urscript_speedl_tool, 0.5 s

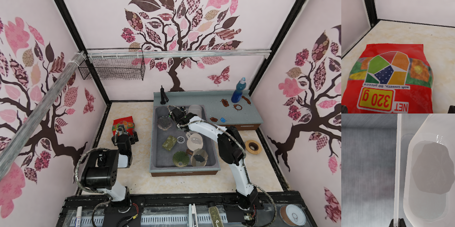R 89 798 565, 15 81 56, 99 -17 -3, 3. L -301 799 505, -30 32 90, 95 4 30, 95. Camera 885, -1 77 64, 100 1 0

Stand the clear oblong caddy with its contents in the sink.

speedl(in_tool([-0.002, 0.002, 0.003, -0.01, -0.01, 0.00]), a=5) # right
rq_move(255) # right
speedl(in_tool([0.000, 0.000, 0.000, 0.00, 0.00, 0.00]), a=5) # left
rq_move(1) # left
